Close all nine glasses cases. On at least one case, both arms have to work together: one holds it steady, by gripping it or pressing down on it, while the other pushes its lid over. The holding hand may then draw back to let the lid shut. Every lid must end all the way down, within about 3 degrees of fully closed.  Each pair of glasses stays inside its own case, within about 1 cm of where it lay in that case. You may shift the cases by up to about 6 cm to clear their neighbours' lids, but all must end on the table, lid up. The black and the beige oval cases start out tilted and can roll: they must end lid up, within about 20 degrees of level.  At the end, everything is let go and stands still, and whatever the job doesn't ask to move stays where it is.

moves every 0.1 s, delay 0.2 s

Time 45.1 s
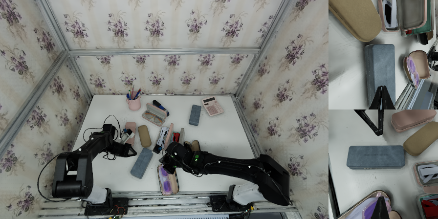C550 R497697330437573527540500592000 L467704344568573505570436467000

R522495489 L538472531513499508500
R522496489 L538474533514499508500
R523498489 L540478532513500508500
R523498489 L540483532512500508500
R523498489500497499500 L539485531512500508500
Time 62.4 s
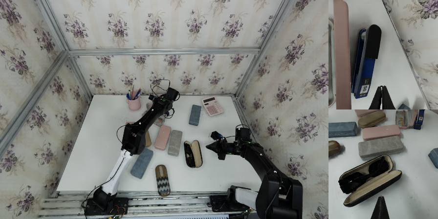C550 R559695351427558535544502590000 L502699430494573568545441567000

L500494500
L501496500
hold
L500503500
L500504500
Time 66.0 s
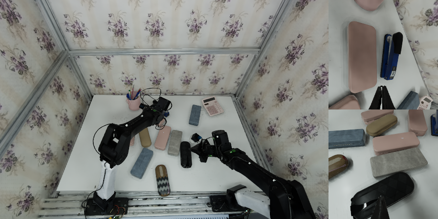C550 R536697348428560534545504589000 L491695409495572569545440566000

R497490507503501500500 L500499498
R497489508504501500500 L500499498
R497489508504501501500 L500498499
R497489508504501501500 L499498500
R497490507504501501500
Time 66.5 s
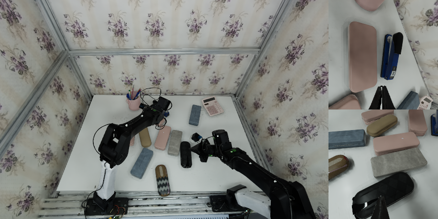C550 R536696348428561533545504589000 L490694409494572569545440566000

R498492506503500500500
R499495505
R499497503
hold
hold
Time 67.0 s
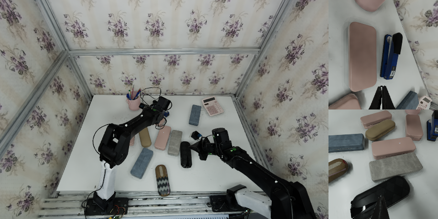C550 R536693349428559535545502589000 L490694409494572569545440567000

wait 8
R512498502500500500540 L491498493500500500540
R524496505500500500540 L481496485500500500540
R535492507500500501540 L470492478500501500540
R538487507499498501540 L463489477501500500540
R526488500499495502540 L471491485501501500540
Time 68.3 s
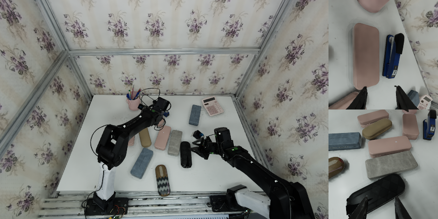C550 R540693352429560538547500588042 L488693405494573568545441567043

R525489497498494502524 L472493485501501500524
R527490494497494502508 L472496483500502501508
R523491495496495503500 L475501483
R523490495497495503500 L475498484
R520491493496494504500 L477498485
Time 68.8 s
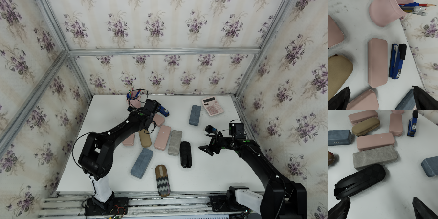C550 R555689358431560541549498587089 L475686397494572570543439566089

R520491493496495504500 L477502484498502501500
R515491493497496504500 L481503488
R509493490497496504500 L485504490498502501500
R507493491497496505500 L487508490497502502500
R508493493497497505500 L487510490497502502500
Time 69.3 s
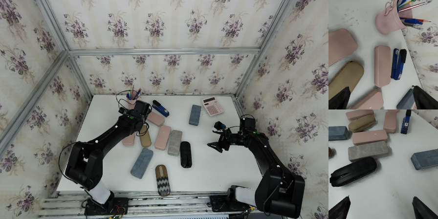C550 R565686360430561538547497588089 L467681392495570571543437565089

R507493494497498505500 L488509491497501502500
R505493493497498505500 L489509492497501502500
R504494493497499505500 L490509492497501502500
R504493494497499506500 L489510492497501502500
R504493495497499506500 L489510491497501502500
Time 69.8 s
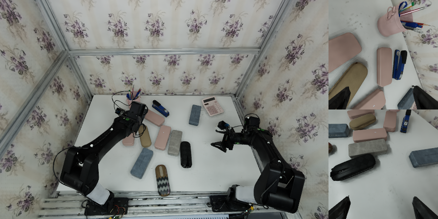C550 R568685360430561537545497589089 L464680389495570571543437565089

R502493495497499506500 L492510493497501502500
R499494494497500506500 L494511495497501502500
R497495493497500506500 L496512497497501502500
R497495493497500506500 L496513497496501502500
R497495493497500506500 L496513497496501502500
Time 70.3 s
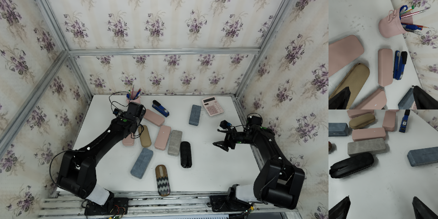C550 R571685361430561537544497590089 L462680388495570571543437565089

R497495493496500506500 L496513497496501502500
R497495494497500505500 L497512497497501502500
R498496496498500503500 L498509498
R499498498 L500505499
L500502501
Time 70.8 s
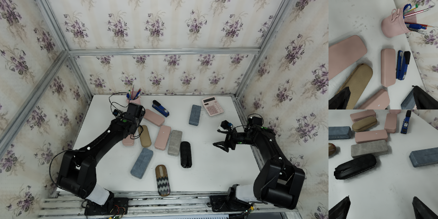C550 R570684359427559535544501590089 L461682387495572570544439566089

L500502501
L500502501
hold
hold
hold
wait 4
